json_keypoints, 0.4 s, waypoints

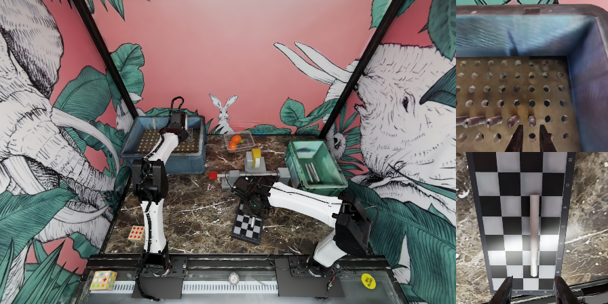R 183 -71 109, 12 -3 -99, -28 -96 0, 41. L 594 270 162, 70 1 -72, 1 -100 -1, 17. Camera -120 43 879, 64 0 -77, 0 -100 0
{"right": {"points": [168.2, -66.9, 228.1, 191.6, -41.5, 109.2, 174.3, -100.4, 109.0]}, "left": {"points": [510.3, 268.1, 247.7, 594.2, 251.1, 161.6, 593.7, 288.5, 161.8]}}

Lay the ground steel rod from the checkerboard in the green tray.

{"right": {"points": [168.6, -68.4, 169.4, 191.8, -43.3, 50.2, 175.4, -103.8, 50.8]}, "left": {"points": [509.5, 268.1, 252.0, 593.9, 250.4, 166.4, 593.4, 288.7, 166.6]}}
